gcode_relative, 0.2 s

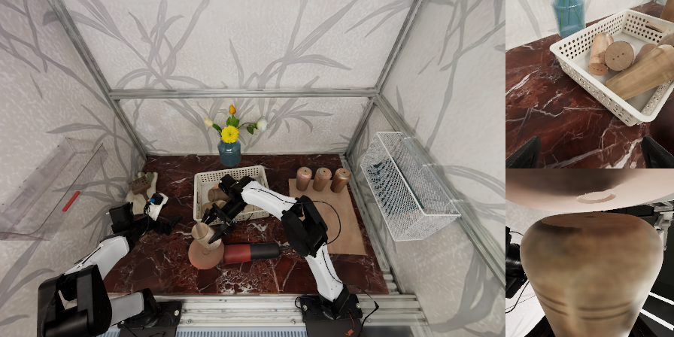R 199 108 206, -66 73 -18, -74 -67 2, 59. L 329 274 127, 69 -55 -48, -62 -78 1, 95. Camera -91 -45 878, 64 -1 -76, -4 -100 -1

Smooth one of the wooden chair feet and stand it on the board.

T1 G91 G1 X-1.1 Y1.1 Z1.5 A0.4 B0.0 C0.2 S18.8
